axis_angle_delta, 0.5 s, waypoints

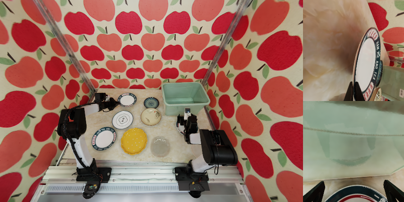R 386 -331 75, 92 -12 -36, -7 -99 15, 93. L 523 245 61, 61 -52 -60, 31 -53 79, 5. Camera -53 -54 793, 63 0 -77, 0 -100 0

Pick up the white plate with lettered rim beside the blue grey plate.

right position: 0.0 0.0 0.0
left position: 0.2 0.0 0.1; rotation: -0.39 -0.79 -0.48 0.5; gripper: 0.0
